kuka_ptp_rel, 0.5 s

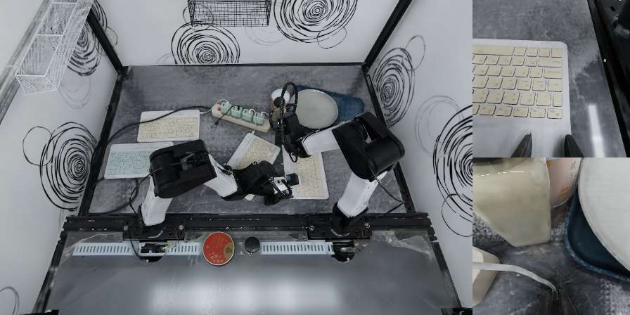R joints 27 103 40 17 20 22, 376 -162 17, 72 0 -69, -1 -100 -1, 9. L joints -73 116 46 39 18 10, 118 -151 19, 2 -85 -53, -100 -3 0, 28. Camera -168 28 854, 45 0 -89, -1 -100 -1

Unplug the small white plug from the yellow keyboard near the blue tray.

R: PTP_REL {A1 0.07, A2 0.12, A3 -0.18, A4 1.08, A5 0.24, A6 0.06}
R: GRIP(0.0)
L: PTP_REL {A1 0.07, A2 -0.57, A3 -0.10, A4 1.12, A5 0.08, A6 0.16}
L: GRIP(27.2)
